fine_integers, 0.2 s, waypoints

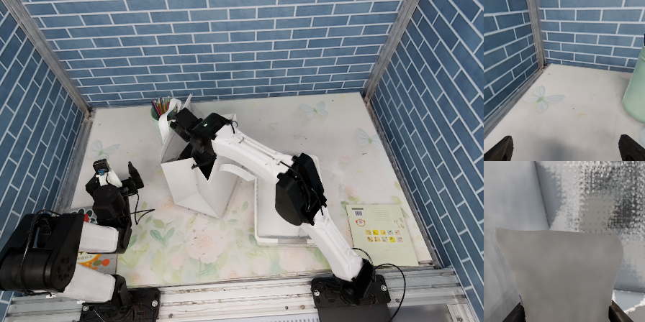R 351 102 123, 16 29 -95, -48 -81 -33, 59. L 358 348 132, 94 31 -16, 31 -95 -1, 92. Camera -113 -20 860, 55 -2 -83, -6 -100 -1
35115,10225,12257,-27172,7413,-1091,5943,35808,34830,13249,-22125,-3373,-18878,9220

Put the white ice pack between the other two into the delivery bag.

34483,8322,8873,-28785,6520,-943,1876,35810,34834,13257,-22121,-3375,-18881,9220
